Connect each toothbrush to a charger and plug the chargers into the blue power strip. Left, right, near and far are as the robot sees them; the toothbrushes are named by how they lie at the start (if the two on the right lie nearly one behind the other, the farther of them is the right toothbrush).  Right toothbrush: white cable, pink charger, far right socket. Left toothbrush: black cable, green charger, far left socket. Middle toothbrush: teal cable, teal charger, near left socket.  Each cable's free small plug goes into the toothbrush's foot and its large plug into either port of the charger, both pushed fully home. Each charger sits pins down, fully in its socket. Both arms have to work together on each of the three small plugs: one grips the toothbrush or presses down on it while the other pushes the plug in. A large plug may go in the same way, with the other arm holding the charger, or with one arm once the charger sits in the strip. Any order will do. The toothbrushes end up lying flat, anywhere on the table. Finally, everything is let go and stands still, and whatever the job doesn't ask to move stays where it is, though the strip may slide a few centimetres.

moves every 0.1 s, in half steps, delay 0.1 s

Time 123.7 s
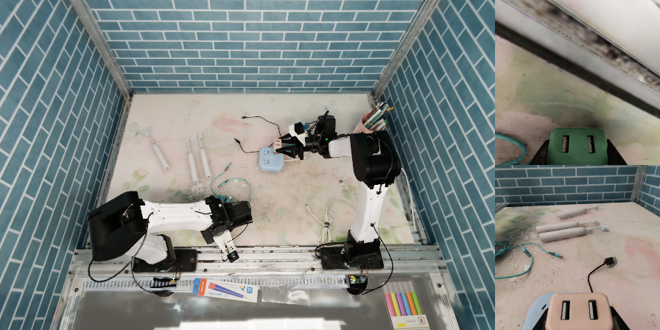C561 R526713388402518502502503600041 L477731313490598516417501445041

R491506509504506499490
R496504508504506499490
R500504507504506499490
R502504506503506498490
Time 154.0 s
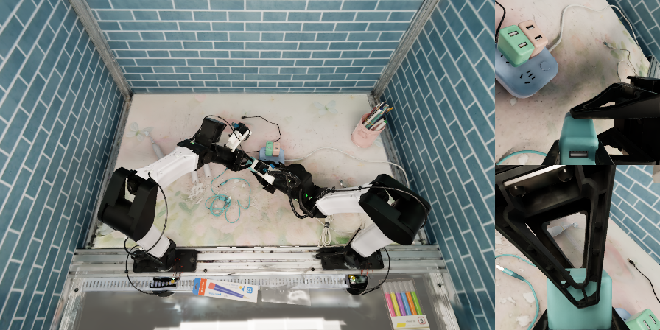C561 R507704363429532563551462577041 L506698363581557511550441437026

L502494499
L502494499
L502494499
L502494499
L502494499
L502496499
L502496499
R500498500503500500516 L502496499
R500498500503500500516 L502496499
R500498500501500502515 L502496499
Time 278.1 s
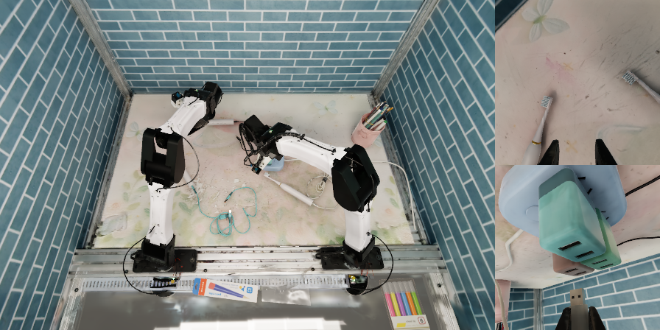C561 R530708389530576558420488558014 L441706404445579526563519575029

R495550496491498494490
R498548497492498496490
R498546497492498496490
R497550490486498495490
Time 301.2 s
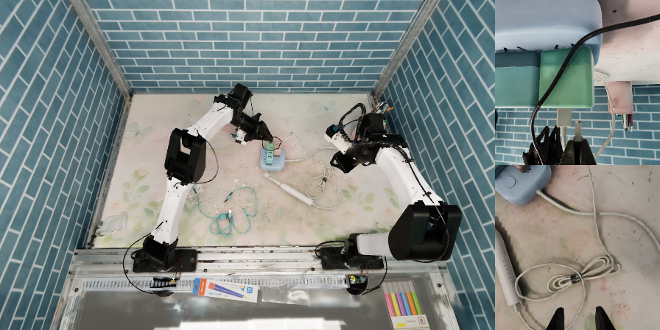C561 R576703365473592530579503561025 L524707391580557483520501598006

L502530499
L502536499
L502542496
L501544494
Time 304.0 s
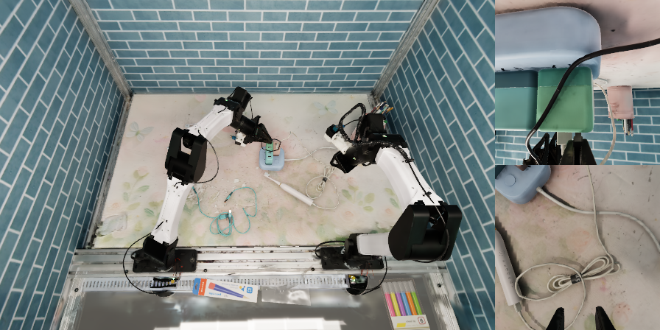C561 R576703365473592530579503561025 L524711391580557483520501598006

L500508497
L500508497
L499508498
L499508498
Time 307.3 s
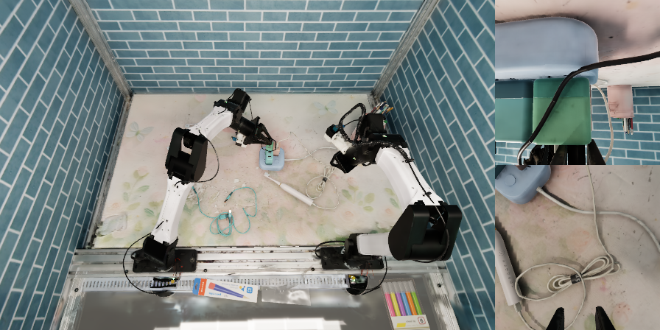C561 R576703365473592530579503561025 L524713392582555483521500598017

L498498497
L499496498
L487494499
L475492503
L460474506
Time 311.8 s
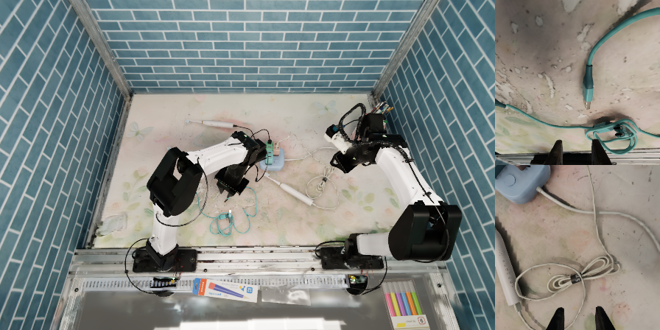C561 R576703365473592530579503561025 L482719342470594483584517449024

L510506503501500492500
L514506505501500492500
L514508505503498490500
L514502505503498490500
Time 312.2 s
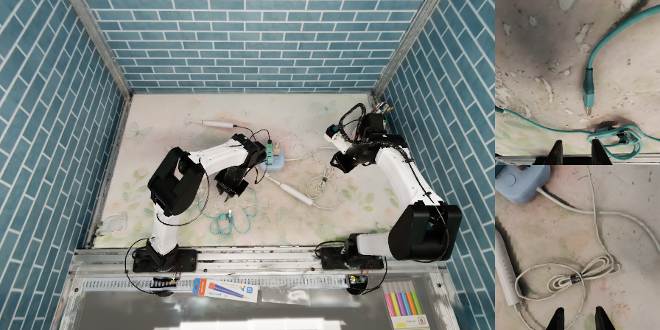C561 R576703365473592530579503561025 L481721342470594483584518448024

L514496505503498490500
L516492506503498490500
L515490504501498492500
L514490502501498492500
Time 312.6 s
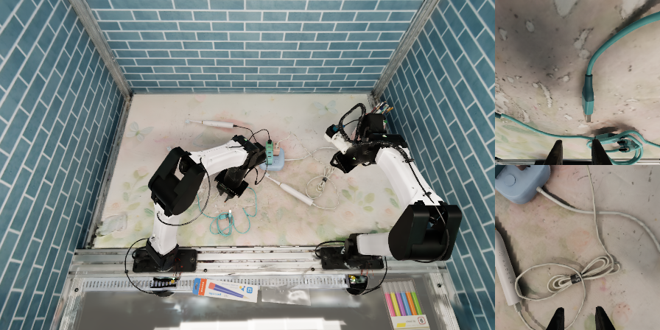C561 R576703365473592530579503561025 L481722342470594484584518448024

L512488503501498492500
L512488503501498492500
L512488503501498492500
L512488503501498492500
L511488505503500493500
L508490504
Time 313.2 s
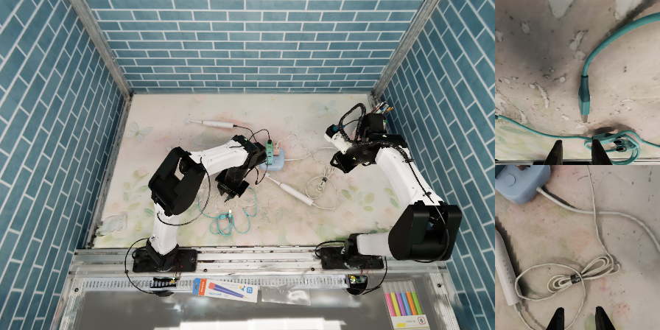C561 R576703365473592530579503561025 L482722342471594483584516448024

L505490504
L501492502
L501494502
hold
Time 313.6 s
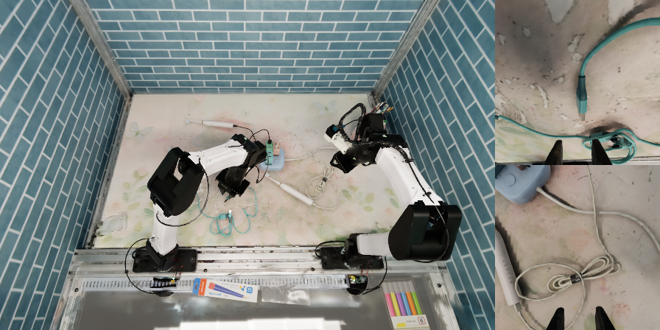C561 R576703365473592530579503561025 L483721343473595484584515449024

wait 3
L498508504498498501500
L500516507
L503530510495498504500
L507540513494498505500
L505546511494498505500
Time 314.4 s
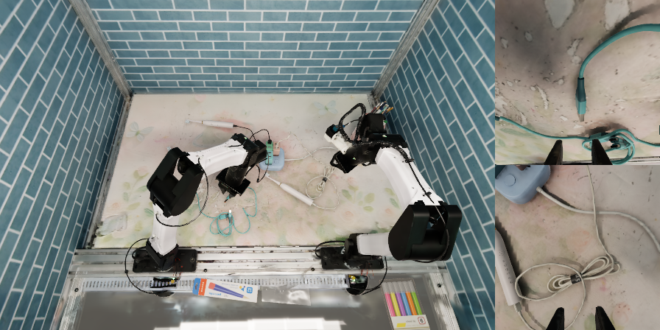C561 R576703365473592530579503561025 L484722344474595485584515448024

L500546507494498505500
L496540505494498505500
L495540506494498505500
L494538505494498505500
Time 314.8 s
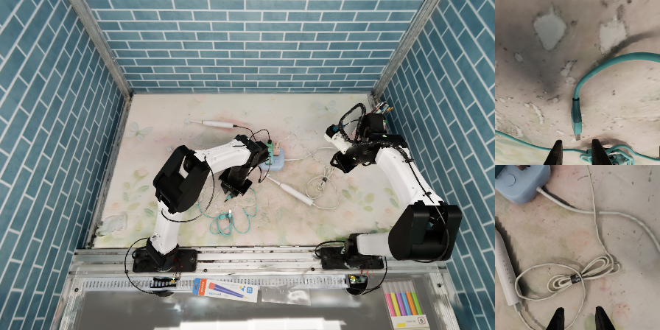C561 R576703365473592530579503561025 L485726345473595484584515448024

L495538504495498504500
L494536502495498504500
L493536500495498504500
L490536497494498505500
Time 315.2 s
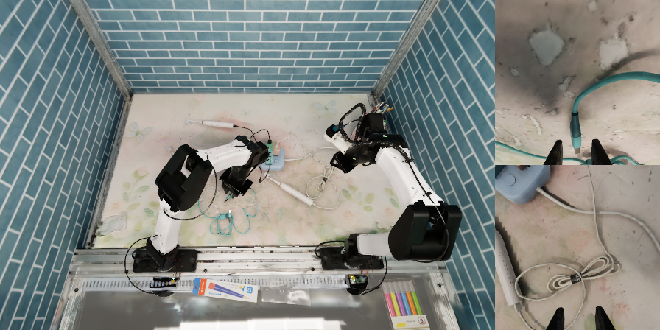C561 R576703365473592530579503561025 L486728346474595485584515448024

L489532495492498506500
L485530493493498507500
L484526492493498507500
L485524493493498507500
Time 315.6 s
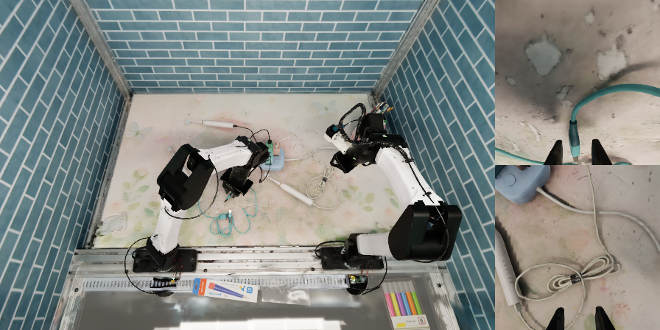C561 R576703365473592530579503561025 L486729347474595485584514448024

L484524492492498506500
L486522491492498506500
L490514493495498504500
L498506497
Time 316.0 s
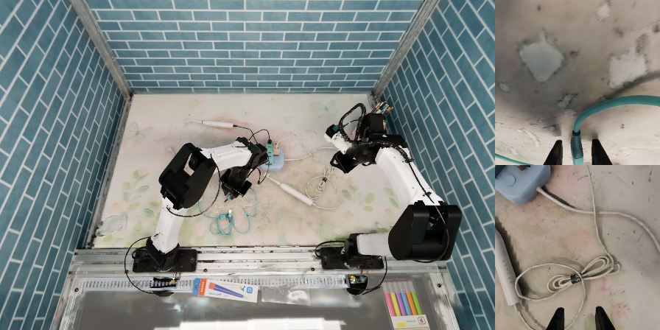C561 R576703365473592530579503561025 L485732346472594482584515448024

hold
hold
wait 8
L499502498498500501475
L499502498498500501475
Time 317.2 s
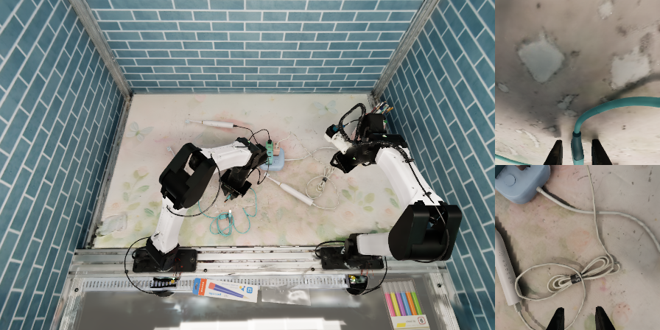C561 R576703365473592530579503561025 L485732346472594481584515448016

L498500501501500502492
L498500501501500502494
L498500501501500502494
L498500501501500502494
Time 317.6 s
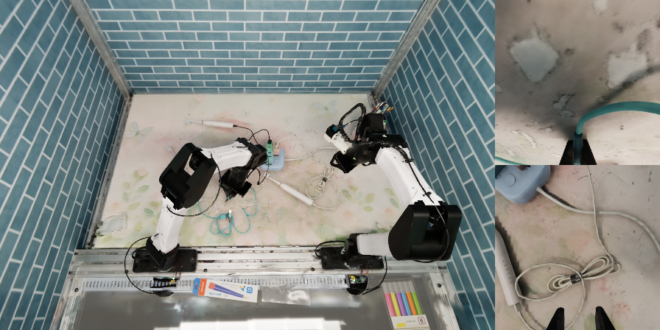C561 R576703365473592530579503561025 L485732345473594481585514449006

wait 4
R494500499503500500500 L498480501
R486500498507500503500 L498462501
R472504495512504506500 L502452503503504493494
R461506494520508510500 L507446507503506483494
R445506495524510512500 L516438516508512467494
R438504500526514516500 L523432518511516453494
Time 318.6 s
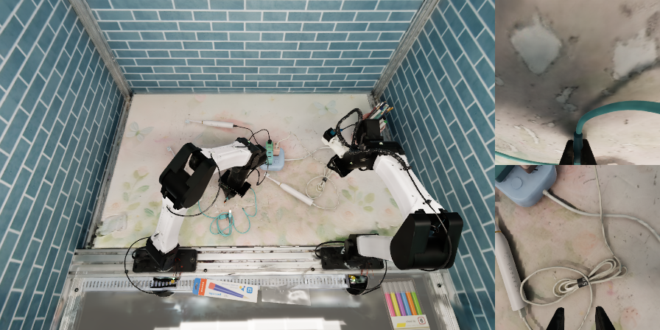C561 R572705362471590534579502561025 L484731345472594480584514447007

R435500505529516516500 L532426524514520443494
R435500510529520516500 L544426530514524438494
R437498511530520518500 L552426534518526436494
R438496513530522518500 L555426535518528436494
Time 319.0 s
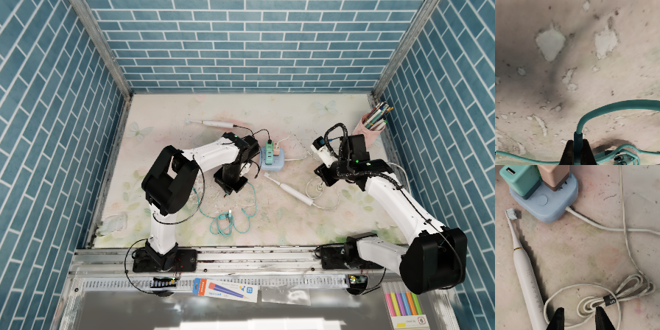C561 R561707359467583544581500559025 L485725348491598485581499442007

R439496514531524519500 L556420536520530436494
R437492516532524521500 L558416537522530435494
R438490517534524523500 L557416535523532436494
R440486519534524523500 L559414534525532435494
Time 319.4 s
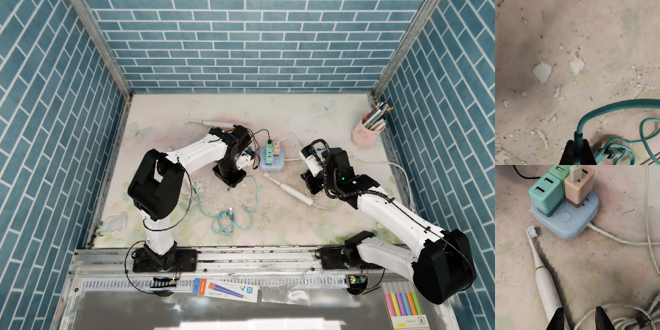C561 R550710357464576554583500556025 L490719352513599490573483434006

R440484519535524524500 L560412536526532437494
R438482517533526525500 L560410536528532436494
R446486517533526525500 L560408536529532437494
R451484518531526527500 L559408534530532436494
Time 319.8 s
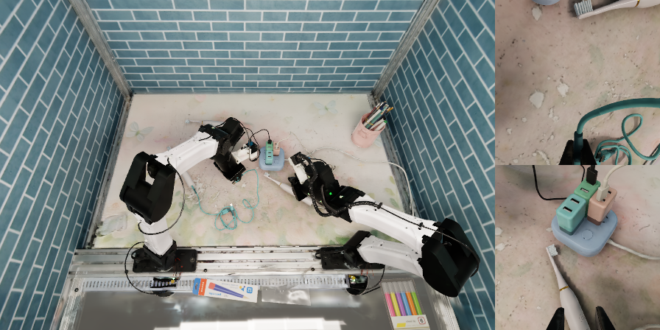C561 R539712355461567564585499553025 L495713356534594492560472425007

R466486522530524525500 L559408534532532438494
R475488520528522525500 L556408534534532438494
R488508521522518521500 L556410534534530438494
R493526517517514517500 L556412534536530440494
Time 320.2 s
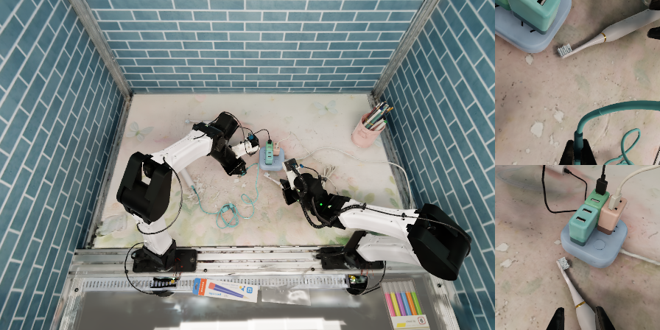C561 R533715356462558572588500547025 L500709360553585494545466417006

R496516518513510515500 L556414534536528440494
R492492516512508513500 L556416536537528442494
R489468515514506517500 L555424535534526444494
R492472513512506513500 L552430534534526444494
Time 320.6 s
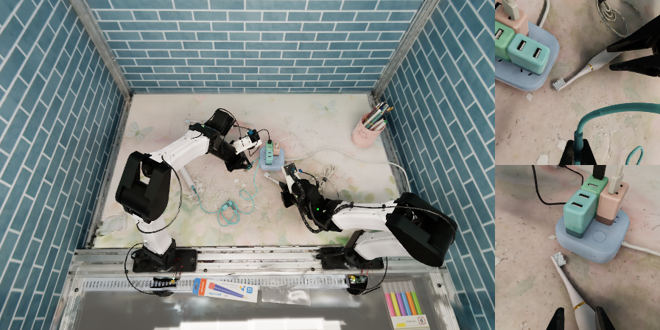C561 R533720357463555574589500545025 L505704364568573496530467410006

R494478509510504510500 L551440533531526448494
R497484507507504507500 L548444532531524448494
R498490504504504505500 L549442534531522448494
L546442533534522448494
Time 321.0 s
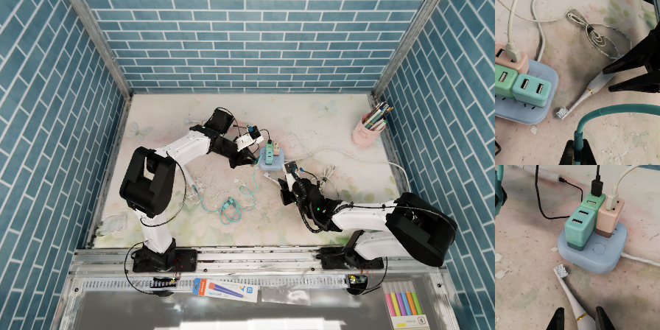C561 R532717358461551577590502544025 L511704368580560495518469406006

L545440534534520448494
L545440534534518451494
L545438532534516451494
L547438531532516452494
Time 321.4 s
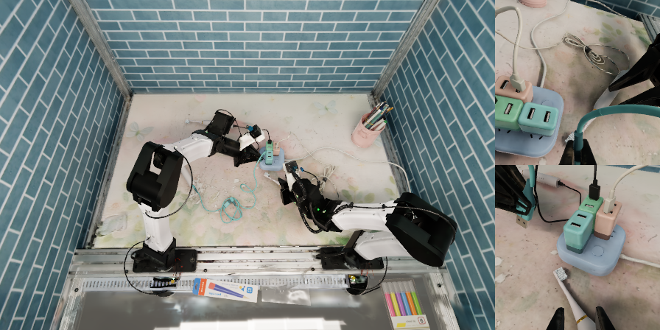C561 R532717358462550578591503542025 L516705372588547495508475404006

L544438527531514453494
L541438527531514453494
L537438520532512455494
L533436518532510455494
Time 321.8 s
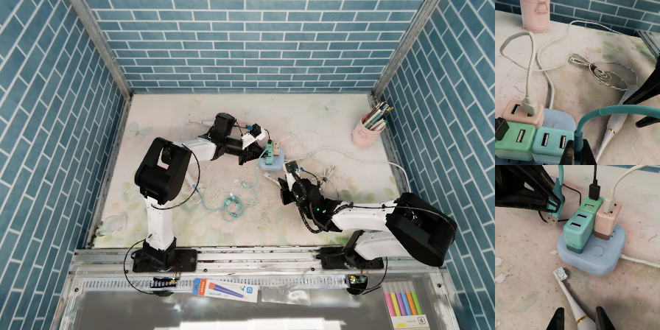C561 R532717358462550578591503542025 L521706377594534496503480402006

L527440513532510459494
L521444509532508465494
L516448506529510472494
L513452501525510477494
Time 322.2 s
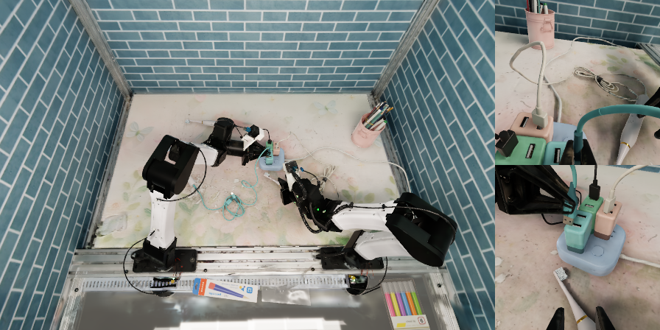C561 R532717358462550578591503542025 L523707379598522499502486401007

L510458497522510482494
L509468496518508487494
L508474494515508489494
L507480493513508491494
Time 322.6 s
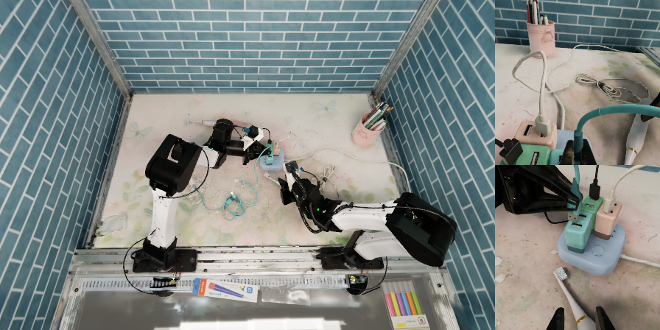C561 R532717358462550578591503542025 L523707380598518499501490400007

L505478494513508491494
L505474496511506492494
L505468496511506492494
L505468496511506492494
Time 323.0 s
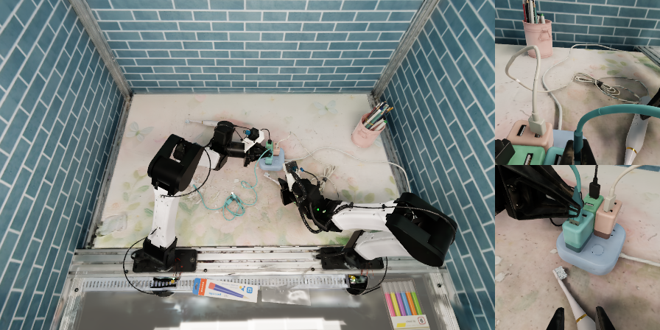C561 R532717358462550578591503542025 L524708379599517498499490400006

L505468496511506492494
L505468496511506492494
L505470496511506492494
L503472498511506495494
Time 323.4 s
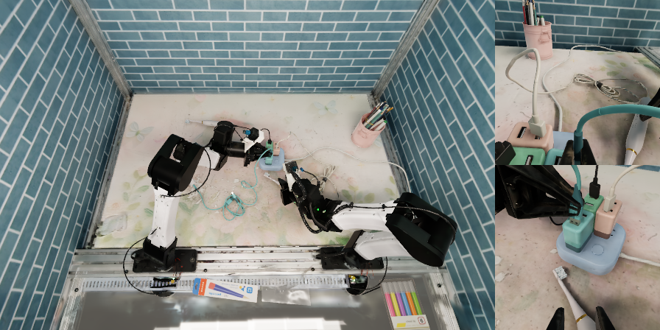C561 R532717358462550578591503542025 L524708379599516497499492400007

L502476499508504497494
L503480500506502498494
L502482503506500498494
L502482503506500498494
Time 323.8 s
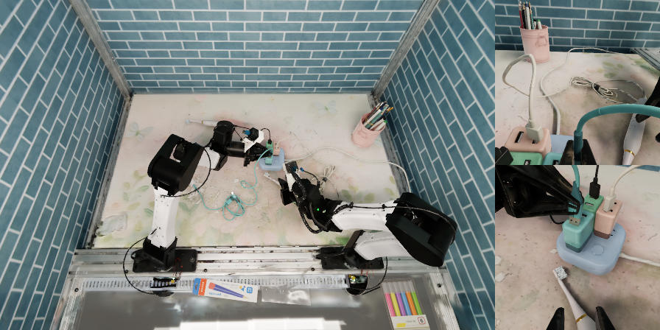C561 R532717358462550578591503542025 L524707378599515496497493400007

L501482504506500498494
L502482503
L502484503
L501492502
hold
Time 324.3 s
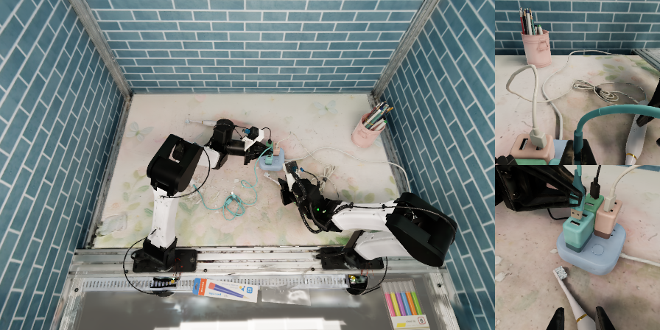C561 R532717358462551578590503542025 L525704379599514496497496400007

L500504500
L500504500
hold
hold
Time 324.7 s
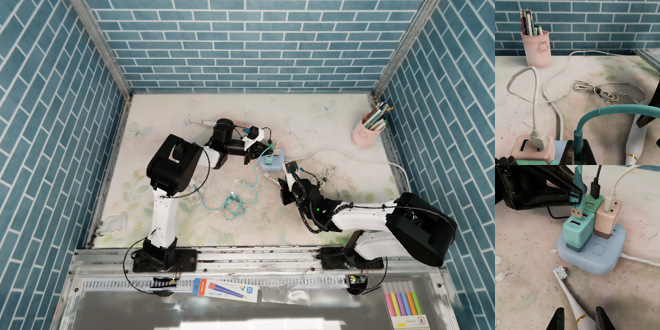C561 R532717358462551577590503543025 L525704379599514496497496400007

hold
L495508504
L490514507
L492520506
L494524505
L494530505
L494536505
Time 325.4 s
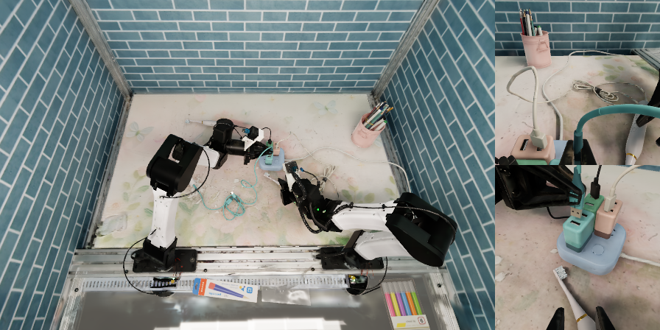C561 R532717358462551577590503543025 L525704379599514496496496400007

L494542505
L494546505
L494542505
L494538505
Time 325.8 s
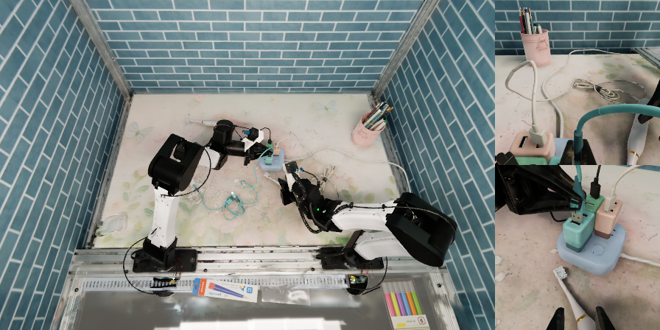C561 R532717358462551577590503543025 L525706379599514496496496400007

L491546501491496504494
L489558498486494508494
L485578496477492512494
L483594493470490517494
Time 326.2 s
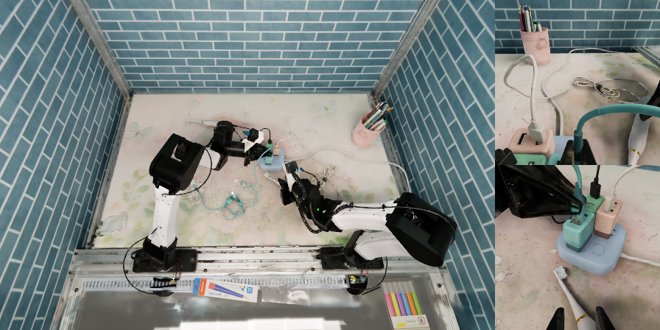C561 R532717358462551577590503543025 L525708379599514496496496400007

L483592493470490517494
L483586493472490515494
L483586493472492515494
L483584493472492515494
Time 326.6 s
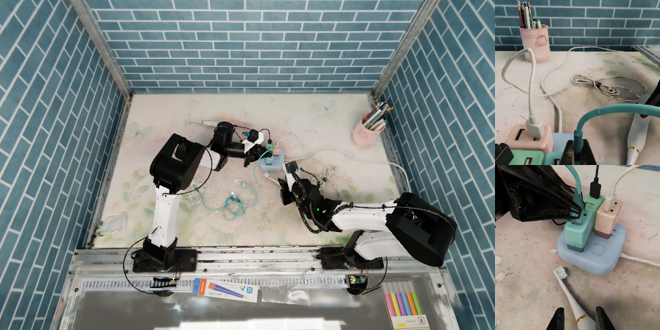C561 R532717358462551577590503543025 L525709379599514496496495400007

L483584493472492515494
L488558497483494510494
L490538500489496505494
L493520500496498501494
L495502504503500498494
L495504504
L495504504
L495504504
L495504504
L495504504
L495504504
L495504504
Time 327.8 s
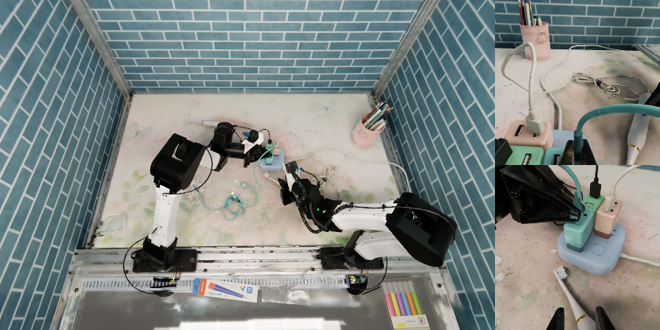C561 R532717358462551577590503543025 L524710379599515496497494400007

L497504502
L498504501
L498504501
L498504501
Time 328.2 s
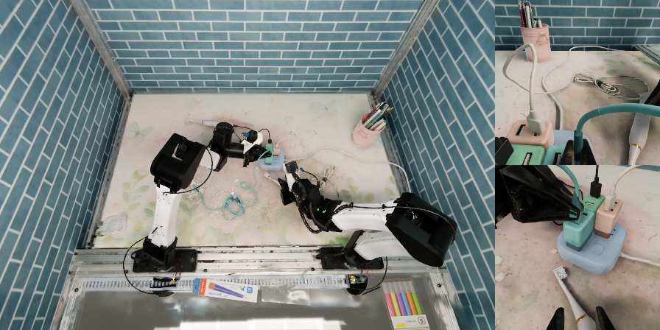C561 R532717358462551577590503543025 L524710379599514496496495400007

L498504501
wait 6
L500504500498498501514
L500504500498498501511
L500502500498498501508
